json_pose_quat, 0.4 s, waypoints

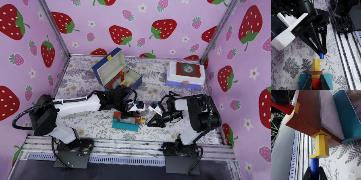R 126 -121 72, -29 88 -39, 71 -8 -70, 12. L 149 -49 146, -9 -74 -67, -99 12 0, 11. Camera -194 -42 911, 56 1 -83, 4 -100 1
{"right": {"position": [0.126, -0.121, 0.072], "rotation": [0.542, -0.728, -0.406, -0.106], "gripper": 0.012}, "left": {"position": [0.149, -0.049, 0.146], "rotation": [0.305, 0.606, -0.683, 0.272], "gripper": 0.011}}

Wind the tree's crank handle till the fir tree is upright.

{"right": {"position": [0.126, -0.122, 0.072], "rotation": [0.541, -0.728, -0.407, -0.105], "gripper": 0.036}, "left": {"position": [0.146, -0.035, 0.123], "rotation": [0.283, 0.633, -0.682, 0.232], "gripper": 0.000}}
